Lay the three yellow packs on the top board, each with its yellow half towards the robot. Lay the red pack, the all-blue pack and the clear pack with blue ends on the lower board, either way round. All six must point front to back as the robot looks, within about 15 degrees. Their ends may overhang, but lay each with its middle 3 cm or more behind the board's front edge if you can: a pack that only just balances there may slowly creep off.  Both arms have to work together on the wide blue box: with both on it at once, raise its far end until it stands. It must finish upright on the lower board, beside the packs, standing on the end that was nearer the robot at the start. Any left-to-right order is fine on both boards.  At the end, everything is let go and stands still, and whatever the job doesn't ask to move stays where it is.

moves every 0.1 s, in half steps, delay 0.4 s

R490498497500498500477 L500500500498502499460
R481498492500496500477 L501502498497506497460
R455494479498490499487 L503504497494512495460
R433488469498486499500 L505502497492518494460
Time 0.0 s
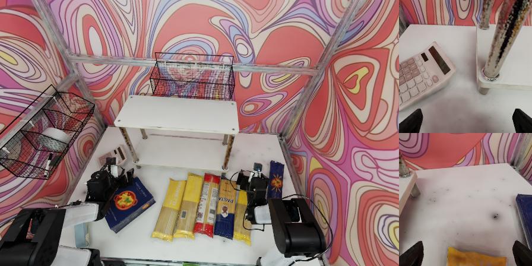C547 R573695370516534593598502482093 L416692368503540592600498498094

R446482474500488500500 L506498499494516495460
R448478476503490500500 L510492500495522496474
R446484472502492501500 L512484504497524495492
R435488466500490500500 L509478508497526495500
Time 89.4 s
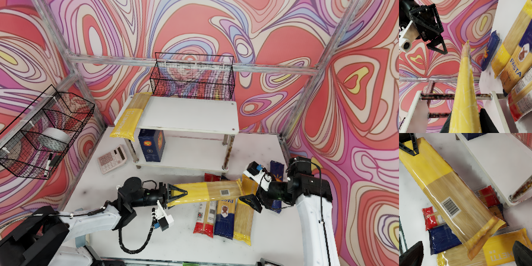C547 R548654328434565537551504586093 L496664327599507511494599492023

R517522498493504487500 L500470497512502492490
R517522498493504487500 L500470497512502492490
R517522498493504487500 L500470497512502492490
R517522498493504487500 L500470497512502492490
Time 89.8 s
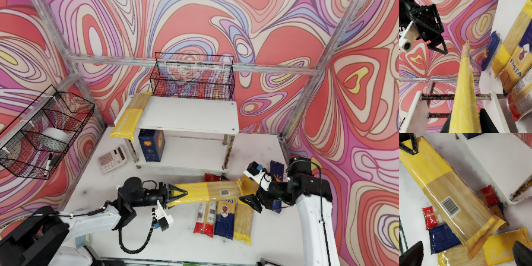C547 R548654328434566537552504586093 L496664327599507510494599492023

R517522498493504487500 L500470497512502492490
R515518497493504487500 L501472498510500490490
R513514497495502491500 L501478498508500493490
R507510498495502493500 L500484500507500495490
R504506498 L499490502
R504506498 L499490502
R503504500 L500490503
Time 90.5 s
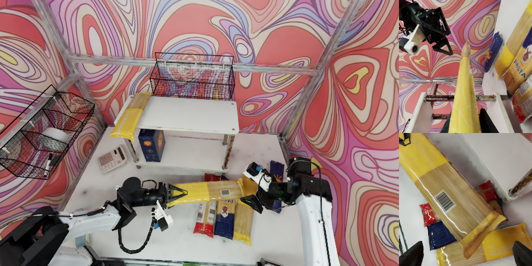C547 R550656328437569536553504585093 L496662326599504510496600494023

R501504498 L500490503
R501504498 L500490503
R502506494497504497500 L487492500
R502508491497510497500 L471492497501496498490
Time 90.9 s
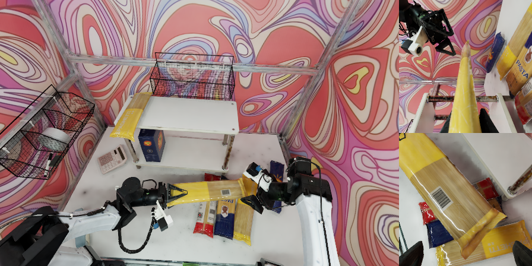C547 R550656328438570536553503585093 L496662326600504509497600495023

R502512481497524495500 L450484488503490497490
R505510475500534490500 L437478480503482497490
R506508474500544487500 L445464466502470494490
R509510476500550487500 L458456463499460492490
R513508493498540490500 L476478485494464495490
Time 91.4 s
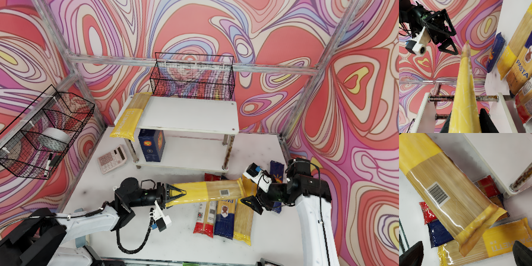C547 R551658327439571536556506583093 L494661325600503510498600496023

R517510495496544492500 L479484494488456496490
R518508497498546490500 L477490502483446499490
R515510497499538492500 L477502512482448501490
R527508504501542493500 L471478517484446500490
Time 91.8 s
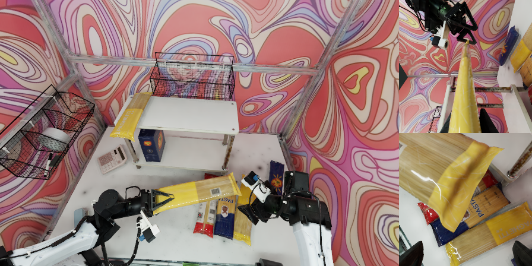C547 R549660320450574545569503572093 L485650316598493518506600506023

R539508516503548493500 L467466528484438500490
R535508520505540494500 L470470537485440503490
R548512536507540495500 L467434538492442501490
R564512554512542494500 L463402542498440496490
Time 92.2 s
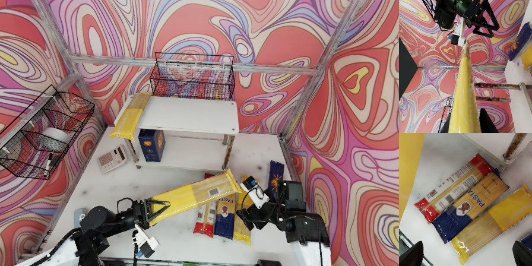C547 R550663316460577550580504559094 L484644308595488529510599506023

R566510558514538496500 L459392541502442494490
R570512567515536494500 L457384534503442493490
R571510571517534495500 L458390533501444496490
R570508572518534494500 L462404531500446500490
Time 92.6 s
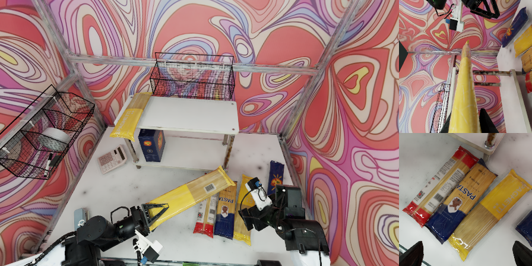C547 R555666317471579554590504543094 L482643308588497547504600500023

R575508573518534494500 L461416535500444503490
R575504576519536492500 L458428536501444506490
R577502573520536491500 L461436535499448507490
R579504574520536491500 L456450544499448507490
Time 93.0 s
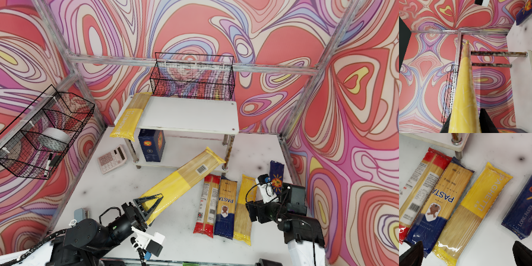C547 R565672323482579558597504525094 L479629309576494565505600502023

R583504575520538491500 L454464553499448507490
R582498574522538489500 L458478556499452507490
R583500575522538489500 L458486561498454509490
R586500575522540489500 L456484564498454506490
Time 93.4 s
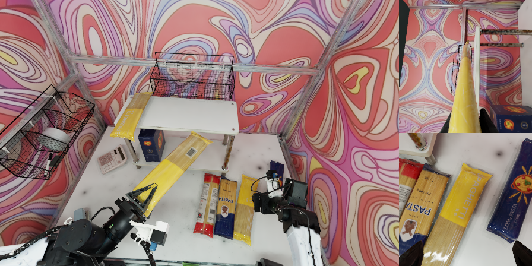C547 R575678331492579560600504508094 L475619313560494579504600504023

R586498572520538488500 L459480560499458502490
R586500572521538486500 L461482561499460502490
R586502572521538486500 L464484564500460500490
R581500568521536486500 L468482562500464500490
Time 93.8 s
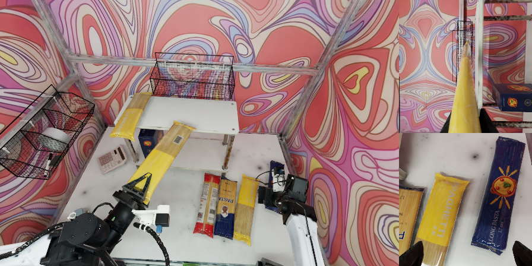C547 R585683339503579562600503491094 L470617320542497591500600504023

R571510562521530486500 L476482571498470499490
R560516556521524486500 L483480579498478496490
R552518550520520488500 L491480578498484493490
R541512541517514488500 L503486579498494493490
